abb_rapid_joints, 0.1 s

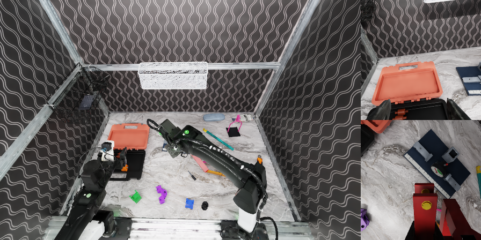R joints 52 106 107 -67 17 7, 308 -1 229, 46 12 -88, 60 -78 21, 16. L joints -5 35 19 4 -1 4, 294 285 224, 98 -6 -20, -8 -99 -8, 69. Camera -82 -44 870, 66 4 -75, 3 -100 -3
T_ROB_R: MoveAbsJ [51.6,105.9,106.6,-67.1,17.0,7.2], vmax, fine, tool0;
T_ROB_R: g_MoveTo 15.9;
T_ROB_L: MoveAbsJ [-4.7,35.1,19.5,4.3,-0.6,4.1], vmax, fine, tool0;
T_ROB_L: g_MoveTo 69.4;

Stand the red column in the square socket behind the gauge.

T_ROB_R: MoveAbsJ [50.4,98.9,100.0,-50.8,26.6,9.2], vmax, fine, tool0;
T_ROB_R: g_MoveTo 0.0;
T_ROB_L: g_MoveTo 69.6;
